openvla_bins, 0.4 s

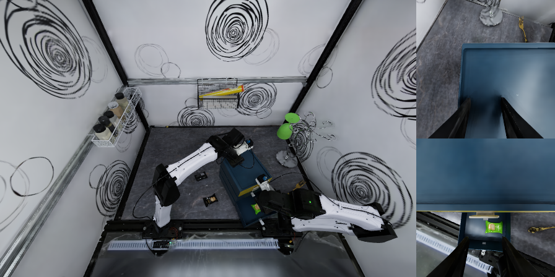R 253 281 690, -20 20 96, 92 -29 26, 55. L 157 109 770, 50 36 79, 41 71 -58, 52. Camera 893, 0 -65 -76

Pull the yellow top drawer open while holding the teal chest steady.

128 128 128 128 128 128 152 128 133 134 128 128 128 146
